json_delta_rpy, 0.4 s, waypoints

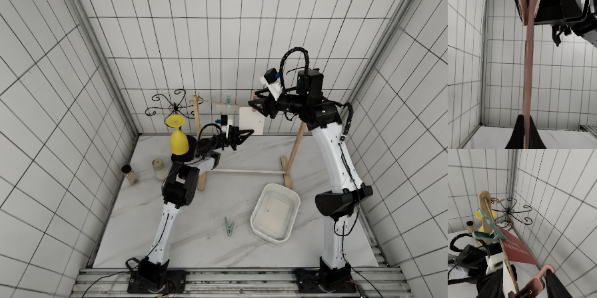R 482 -42 457, 52 82 -23, 86 -49 16, 43. L 481 -45 299, 1 -91 42, -100 1 3, 1. Camera -117 67 896, 64 0 -76, 0 -100 0

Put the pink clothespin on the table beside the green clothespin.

{"right": {"position": {"x": 2.7, "y": 0.1, "z": -5.5}, "rotation": {"roll": -0.7, "pitch": 0.9, "yaw": -0.5}, "grip": 0.46}, "left": {"position": {"x": -0.2, "y": -0.3, "z": 0.0}, "rotation": {"roll": 0.6, "pitch": 0.2, "yaw": 0.0}, "grip": 0.00}}
